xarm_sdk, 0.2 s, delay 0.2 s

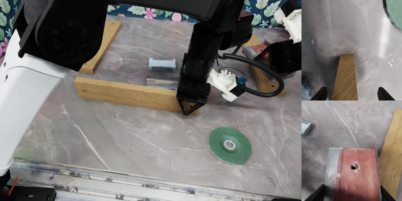R 332 -257 129, 72 27 -64, 37 -93 2, 62. L 250 -60 45, -1 6 -100, -99 15 2, 66. Camera -104 28 419, 69 1 -73, 4 -100 2
right.set_servo_cartesian([331.7, -257.0, 129.2, 178.2, -50.0, 23.2])
right.set_gripper_position(569)
left.set_servo_cartesian([250.4, -59.7, 45.2, 178.9, 3.3, -98.8])
left.set_gripper_position(600)

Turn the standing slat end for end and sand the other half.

right.set_gripper_position(198)
left.set_servo_cartesian([256.3, -55.6, 39.9, 180.2, 5.8, -98.2])
left.set_gripper_position(602)
